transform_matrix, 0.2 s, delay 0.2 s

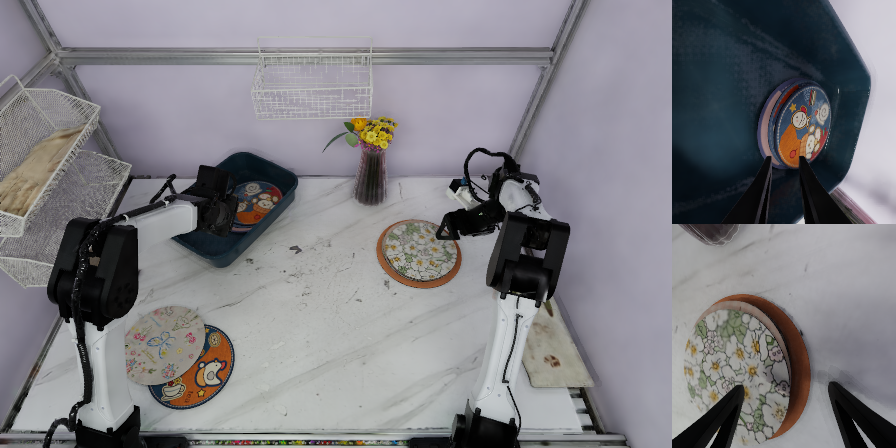R 502 -368 39, 23 44 -87, 41 -85 -32, 83. L 532 211 76, 63 5 -77, 75 -27 60, 25. Camera -129 -74 824, 64 1 -76, 0 -100 0
right matrix: 0.884 0.407 0.229 0.502 0.279 -0.854 0.440 -0.368 0.375 -0.325 -0.868 0.039; gripper: 0.083
left matrix: 0.182 0.753 0.632 0.532 0.962 -0.271 0.046 0.211 0.206 0.599 -0.774 0.076; gripper: 0.025

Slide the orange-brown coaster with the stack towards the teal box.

right matrix: 0.880 0.426 0.212 0.503 0.295 -0.838 0.459 -0.359 0.373 -0.341 -0.863 0.025; gripper: 0.084
left matrix: 0.181 0.754 0.632 0.532 0.961 -0.271 0.048 0.211 0.207 0.599 -0.774 0.076
